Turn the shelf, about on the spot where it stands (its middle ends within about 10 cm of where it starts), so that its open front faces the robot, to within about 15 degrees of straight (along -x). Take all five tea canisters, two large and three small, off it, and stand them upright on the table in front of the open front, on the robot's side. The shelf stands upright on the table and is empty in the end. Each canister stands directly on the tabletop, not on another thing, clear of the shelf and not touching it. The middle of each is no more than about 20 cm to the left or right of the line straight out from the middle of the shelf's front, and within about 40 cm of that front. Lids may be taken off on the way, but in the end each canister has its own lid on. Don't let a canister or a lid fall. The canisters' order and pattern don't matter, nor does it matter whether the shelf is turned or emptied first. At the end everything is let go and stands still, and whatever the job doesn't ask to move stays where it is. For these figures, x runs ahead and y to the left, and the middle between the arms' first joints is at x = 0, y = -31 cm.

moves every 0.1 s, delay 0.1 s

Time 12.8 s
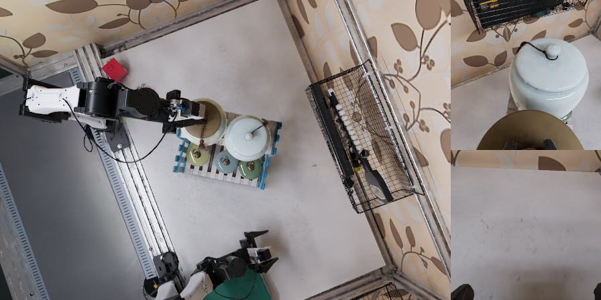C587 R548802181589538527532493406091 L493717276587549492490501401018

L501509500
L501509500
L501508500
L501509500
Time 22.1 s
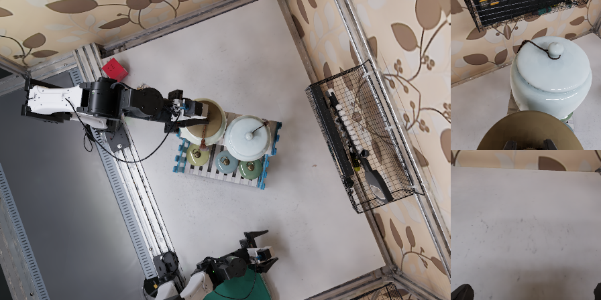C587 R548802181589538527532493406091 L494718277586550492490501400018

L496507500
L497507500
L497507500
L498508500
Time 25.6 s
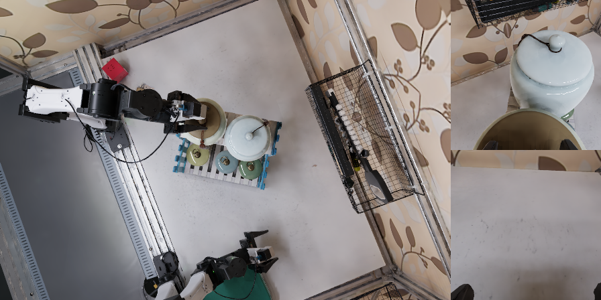C587 R548802181589538527532493406091 L493718277587549492490502400044

L507479494500502499500
L514485489500503499500
L519494486499504499500
L518500487499503499500
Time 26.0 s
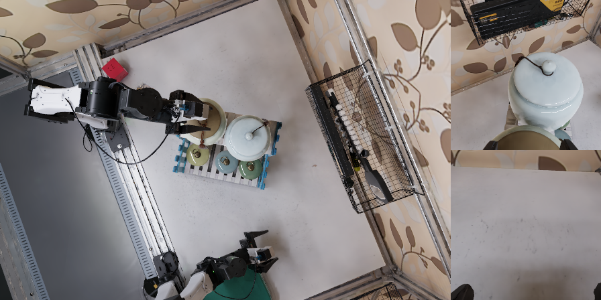C587 R548802181589538527532493406091 L496712275588547491489502401044

L516499489499503497500
L514493490499502495500
L512490493499502494500
L511492494499502495500
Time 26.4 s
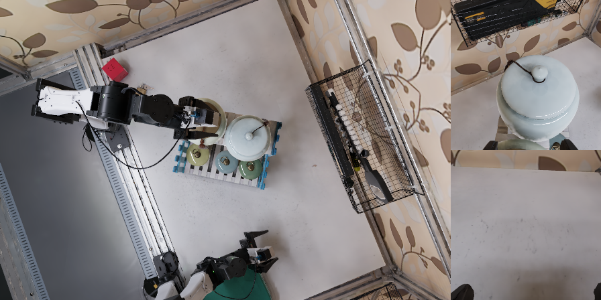C587 R548802181589538527532493406091 L500715271587549488486502401044

L511492494499501495500
L511492493499502495500
L511492493499502495500
L511492494499502495500
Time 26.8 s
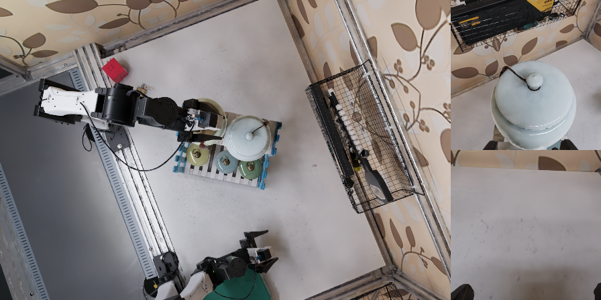C587 R548802181589538527532493406091 L503715270587548487485502401044

L509492495499501495500
L506492496499501496500
L504491497499501496500
L504492498499501497500
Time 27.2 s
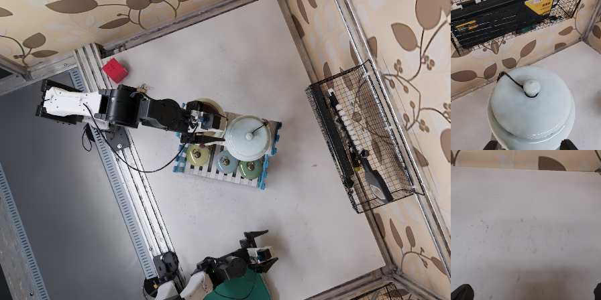C587 R548802181589538527532493406091 L505715269587547487484502401044

L504492498499501497500
L503492499499501496500
L502492499499501496500
L501493500499500497500
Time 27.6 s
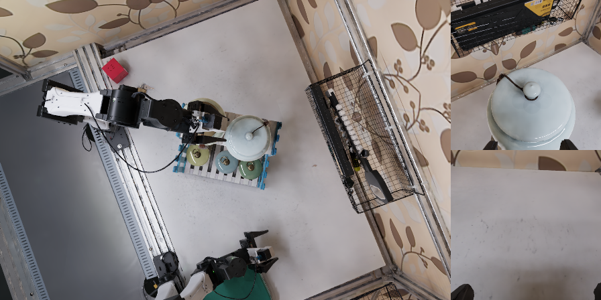C587 R548802181589538527532493406091 L505714269588546487484502401044

L500496500
L499498500
L498499500
L498499499
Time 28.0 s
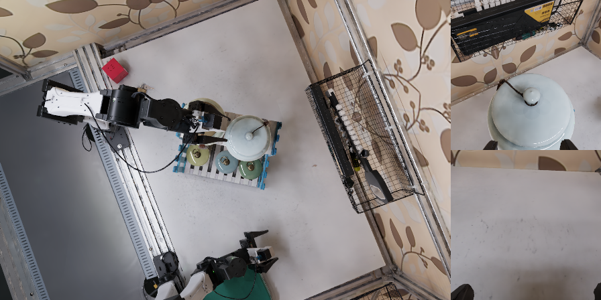C587 R548802181589538527532493406091 L506713269589544486484501401044

hold
hold
hold
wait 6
L500502500
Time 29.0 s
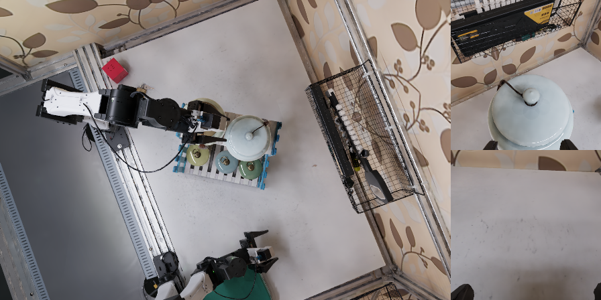C587 R548802181589538527532493406091 L506713269589544486484501401044

L500502500
L511504498
L521507496
L534509493
L544511491
L544512491
L538510492
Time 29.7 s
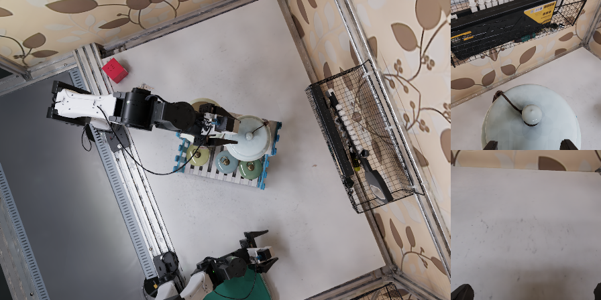C587 R548802181589538527532493406091 L514716267588545486484501401044

L525504494
L519500495500500497500
L517499496500500497500
L514499497
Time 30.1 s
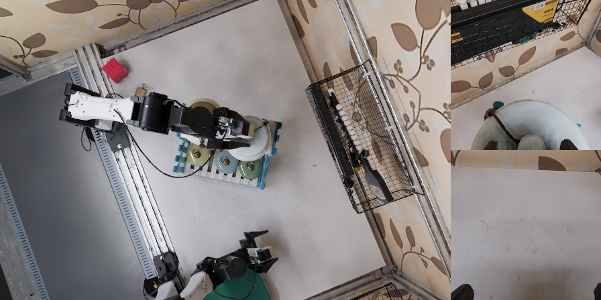C587 R548802181589538527532493406091 L521720266588546486484501401045

L513501498
L509501498500500499460
L508500498500500499460
L508500499500500499477
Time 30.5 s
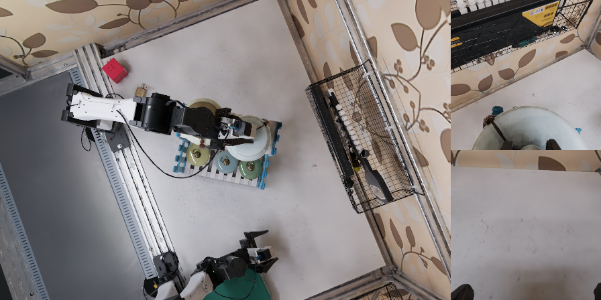C587 R548802181589538527532493406091 L522719265588545486484501401021

L508501499500500499482
L507501499500500499482
L506501500500500499482
L506487499
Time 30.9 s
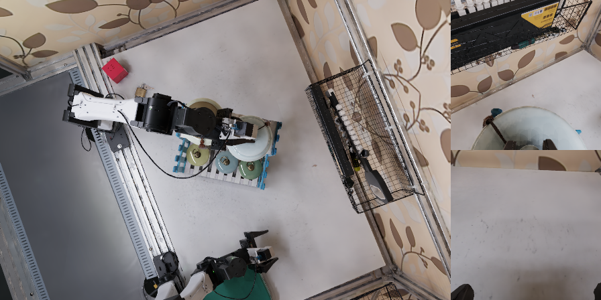C587 R548802181589538527532493406091 L523719265588544486484501401018

L506473498
L503473499
L495476500
L488476501500500495490
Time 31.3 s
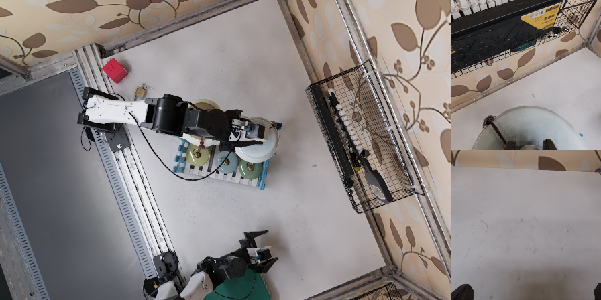C587 R548802181589538527532493406091 L528719264586549486484501401018

L487476501500500494490
L487476501499500494490
L488476501499500494490
L488476501499500494490
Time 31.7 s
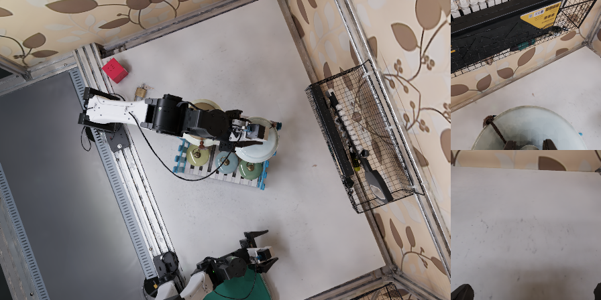C587 R548802181589538527532493406091 L528719264586549486483501401018

L489476501499500494490
L491477501499500494490
L495478502499500493490
L499480501499500493490
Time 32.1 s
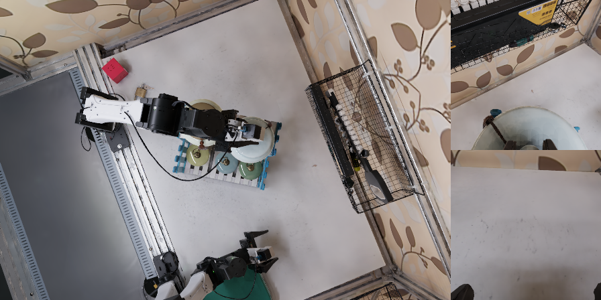C587 R548802181589538527532493406091 L524717264586550486483501401018

L502484501499500494490
L504488500499500495490
L506493500500500496490
L505497500
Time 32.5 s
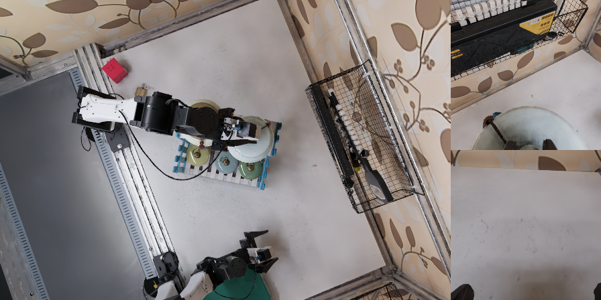C587 R548802181589538527532493406091 L524714264587546486483501401018

L504499500
L503501500
L502503500
L502504500
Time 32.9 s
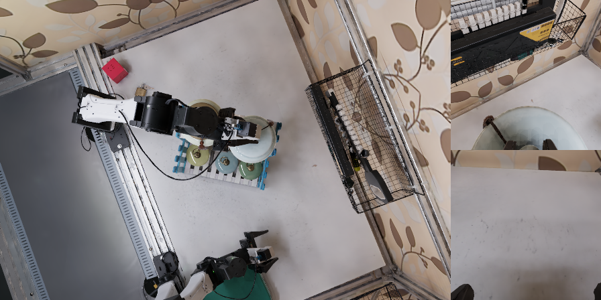C587 R548802181589538527532493406091 L524712264589544485483501401018

L502504500
L502505500
L502505500
L501505500
L501505500
L501504500
L501504499
L501503499
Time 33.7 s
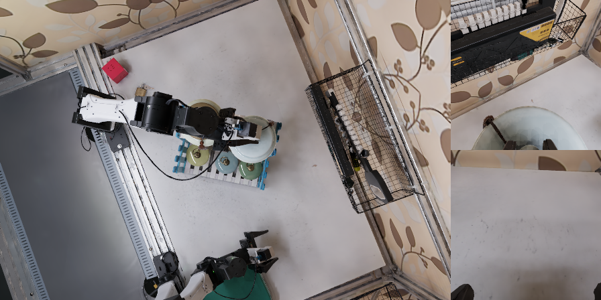C587 R548802181589538527532493406091 L524713264589544485483501401019

L501503500
L501502492
L501502484
L498501472
L495500462
L489500459498501501490
L483501462498501502490
